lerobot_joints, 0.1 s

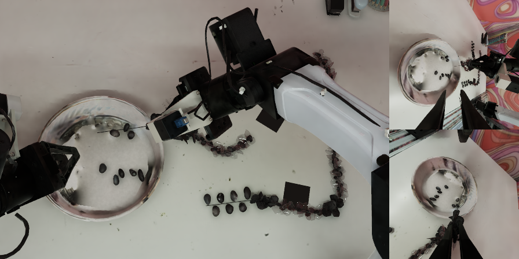R joints 29 104 69 -32 -43 -90, 295 -19 102, -6 73 -68, 82 43 38, 10. L joints -35 50 36 -27 8 -56, 220 125 154, 54 -53 -66, 10 -73 67, 23. Camera 1 2 853, 34 -8 -94, -4 -100 7
{"right_j1.pos": 28.6, "right_j2.pos": 103.5, "right_j3.pos": 68.9, "right_j4.pos": -32.3, "right_j5.pos": -43.0, "right_j6.pos": -89.7, "right_grip.pos": 10, "left_j1.pos": -35.3, "left_j2.pos": 49.9, "left_j3.pos": 35.6, "left_j4.pos": -27.2, "left_j5.pos": 7.7, "left_j6.pos": -56.1, "left_grip.pos": 25}

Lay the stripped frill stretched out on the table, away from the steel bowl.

{"right_j1.pos": 24.2, "right_j2.pos": 113.4, "right_j3.pos": 88.6, "right_j4.pos": -46.6, "right_j5.pos": -44.3, "right_j6.pos": -91.1, "right_grip.pos": 0, "left_j1.pos": -35.3, "left_j2.pos": 49.9, "left_j3.pos": 35.6, "left_j4.pos": -27.2, "left_j5.pos": 7.7, "left_j6.pos": -56.1, "left_grip.pos": 26}
